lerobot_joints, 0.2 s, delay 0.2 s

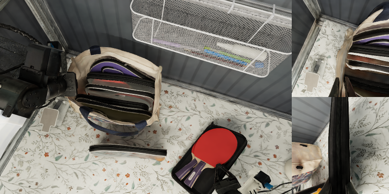R joints 7 93 45 15 -11 51, 433 -220 120, 79 28 -54, -25 -65 -71, 17. L joints -1 120 127 -64 -12 -17, 518 336 247, 53 21 -82, 35 -94 -1, 8. Camera 322 24 779, 39 10 -92, 31 -95 3
{"right_j1.pos": 7.3, "right_j2.pos": 92.6, "right_j3.pos": 44.6, "right_j4.pos": 14.9, "right_j5.pos": -10.7, "right_j6.pos": 50.8, "right_grip.pos": 18, "left_j1.pos": -0.9, "left_j2.pos": 119.8, "left_j3.pos": 127.0, "left_j4.pos": -64.2, "left_j5.pos": -12.4, "left_j6.pos": -17.5, "left_grip.pos": 9}

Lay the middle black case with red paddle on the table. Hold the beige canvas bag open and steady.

{"right_j1.pos": 14.1, "right_j2.pos": 103.3, "right_j3.pos": 47.1, "right_j4.pos": 37.6, "right_j5.pos": 7.5, "right_j6.pos": 71.4, "right_grip.pos": 0, "left_j1.pos": -0.9, "left_j2.pos": 119.8, "left_j3.pos": 127.0, "left_j4.pos": -64.2, "left_j5.pos": -12.4, "left_j6.pos": -17.5, "left_grip.pos": 0}
